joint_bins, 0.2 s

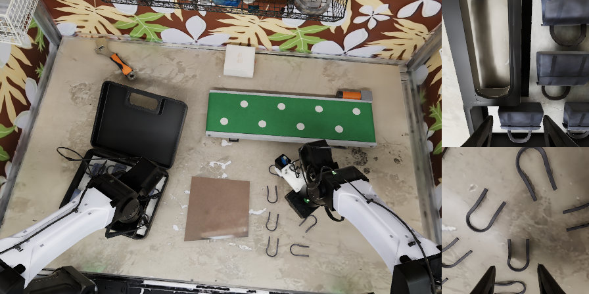R joints 18 92 52 -43 -3 -24, 266 -200 40, 9 9 -99, 68 -74 -1, 46. L joints -30 83 42 -51 -6 -108, 188 218 37, 1 11 -99, 97 -23 -1, 54. Camera 62 -3 875, 37 2 -93, 8 -100 1

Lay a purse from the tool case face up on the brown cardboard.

128 131 126 133 128 128 122 128 129 127 131 128 128 144
